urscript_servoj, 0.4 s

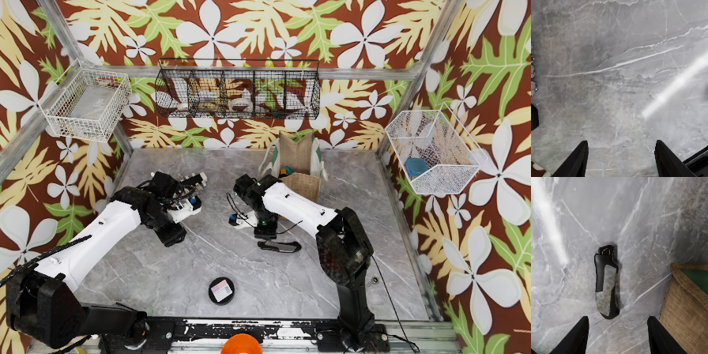R joints 42 113 93 -70 8 -44, 287 -67 100, 8 -11 -99, 99 -8 9, 51. L joints -18 79 65 -64 0 32, 258 222 141, 18 -6 -98, -76 -64 -11, 58. Camera -120 -56 886, 63 0 -78, 1 -100 0
servoj([0.7334, 1.9687, 1.6285, -1.2236, 0.1345, -0.7618]) # right
rq_move(114) # right
servoj([-0.3144, 1.3816, 1.1362, -1.1169, -0.0024, 0.5599]) # left
rq_move(94) # left

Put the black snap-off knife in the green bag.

servoj([0.7453, 2.0286, 1.6358, -1.2532, 0.1098, -0.7992]) # right
rq_move(111) # right
servoj([-0.3144, 1.3887, 1.1331, -1.1123, -0.0024, 0.5600]) # left
rq_move(93) # left
